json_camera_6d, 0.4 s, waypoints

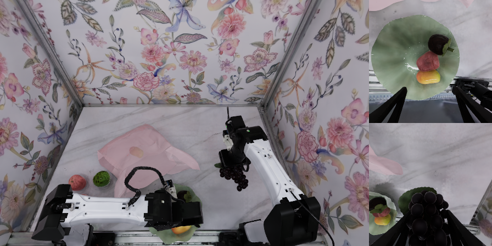R 188 166 794, -2 52 85, 98 -15 11, 62. L -24 334 705, 14 40 91, 96 -26 -4, 89. Camera 884, 1 -64 -77
{"right": {"position": [0.188, 0.166, 0.794], "rotation": [-0.186, -0.841, 0.508, 0.982, -0.149, 0.114], "gripper": 0.062}, "left": {"position": [-0.024, 0.334, 0.705], "rotation": [-0.223, -0.878, 0.423, 0.964, -0.263, -0.036], "gripper": 0.089}}

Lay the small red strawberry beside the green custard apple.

{"right": {"position": [0.188, 0.166, 0.794], "rotation": [-0.192, -0.840, 0.508, 0.981, -0.151, 0.120], "gripper": 0.051}, "left": {"position": [-0.023, 0.335, 0.718], "rotation": [-0.249, -0.890, 0.382, 0.962, -0.274, -0.012], "gripper": 0.090}}
